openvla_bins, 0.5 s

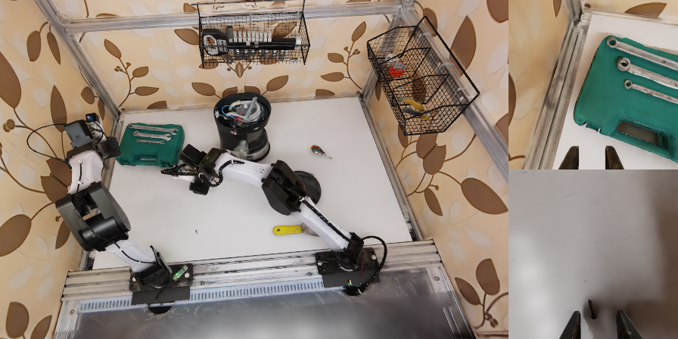R -217 70 1051, -39 42 82, 19 -83 52, 27. L -507 -82 975, -17 -21 96, 97 -23 13, 19. Camera 956, -2 -52 -86

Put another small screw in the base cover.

128 128 128 127 129 128 74 128 128 128 128 128 128 51
